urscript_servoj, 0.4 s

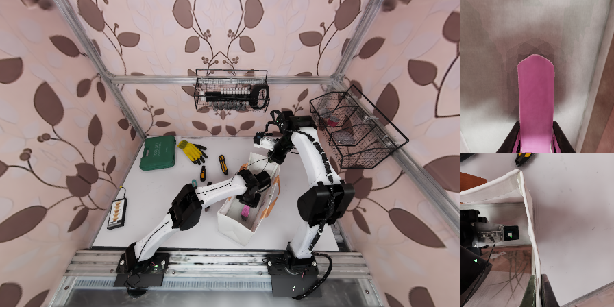R joints 6 108 115 -87 -12 -55, 371 -234 229, 14 21 -97, 87 -49 2, 4. L joints -61 146 130 -68 2 -34, 250 -145 23, 0 -10 -99, -45 -89 9, 29. Camera -53 -56 798, 63 1 -78, 1 -100 0
servoj([0.1021, 1.8773, 2.0017, -1.5271, -0.2013, -0.9541]) # right
rq_move(245) # right
servoj([-1.0586, 2.5433, 2.2613, -1.1948, 0.0405, -0.5874]) # left
rq_move(175) # left

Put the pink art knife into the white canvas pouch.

servoj([0.1084, 1.8855, 1.9868, -1.5287, -0.2027, -0.9472]) # right
rq_move(255) # right
servoj([-1.0597, 2.5400, 2.2750, -1.2035, 0.0397, -0.5882]) # left
rq_move(255) # left
